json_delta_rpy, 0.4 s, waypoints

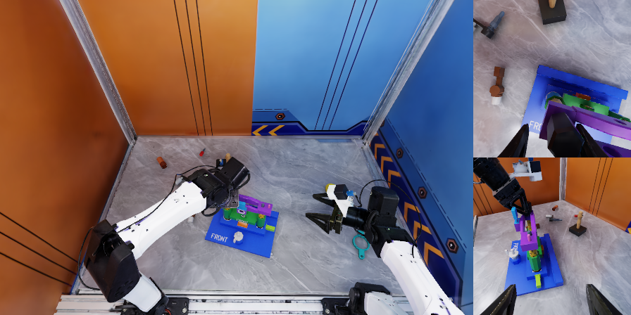R 248 -181 204, 46 85 -24, 88 -47 -1, 68. L 293 99 177, 47 -3 -88, 1 -100 3, 50. Camera -135 49 872, 66 1 -75, 1 -100 -1

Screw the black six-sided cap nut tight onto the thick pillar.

{"right": {"position": {"x": -0.2, "y": 0.2, "z": -0.1}, "rotation": {"roll": 0.0, "pitch": 0.0, "yaw": 0.1}, "grip": 0.74}, "left": {"position": {"x": 8.8, "y": 0.5, "z": 14.0}, "rotation": {"roll": 2.3, "pitch": -2.4, "yaw": 13.4}}}
